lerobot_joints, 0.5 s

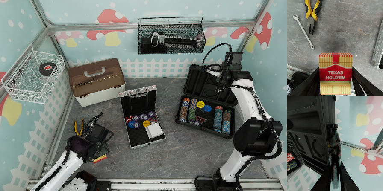R joints -4 103 102 -35 13 -81, 512 -387 286, 76 -30 -58, 54 -20 81, 15. L joints -27 48 37 -66 -15 -49, 154 274 95, 31 12 -94, 41 -91 2, 66. Camera -126 41 883, 62 0 -78, 0 -100 -1
{"right_j1.pos": -4.2, "right_j2.pos": 103.0, "right_j3.pos": 101.7, "right_j4.pos": -35.1, "right_j5.pos": 13.3, "right_j6.pos": -80.8, "right_grip.pos": 16, "left_j1.pos": -27.3, "left_j2.pos": 47.9, "left_j3.pos": 37.4, "left_j4.pos": -65.8, "left_j5.pos": -14.7, "left_j6.pos": -48.8, "left_grip.pos": 72}

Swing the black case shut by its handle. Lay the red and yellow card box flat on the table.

{"right_j1.pos": 2.0, "right_j2.pos": 84.0, "right_j3.pos": 83.3, "right_j4.pos": -37.8, "right_j5.pos": 18.2, "right_j6.pos": -76.0, "right_grip.pos": 0, "left_j1.pos": -22.2, "left_j2.pos": 44.5, "left_j3.pos": 21.6, "left_j4.pos": -53.7, "left_j5.pos": -12.8, "left_j6.pos": -41.7, "left_grip.pos": 70}
